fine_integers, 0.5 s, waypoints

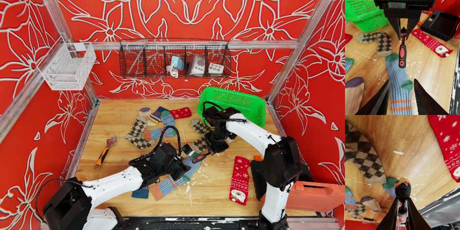R 303 -114 101, -8 12 -99, -88 -48 1, 18. L 231 15 119, 41 -66 -63, -85 -53 1, 48. Camera -133 65 875, 65 1 -76, 0 -100 -1
30293,-11389,10071,-26412,15764,1950,1769,23095,1508,11905,22014,-12096,10428,4804

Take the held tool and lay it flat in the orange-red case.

27836,-30315,11485,-22724,20334,1826,0,25191,21808,10383,25317,-7928,11494,4830
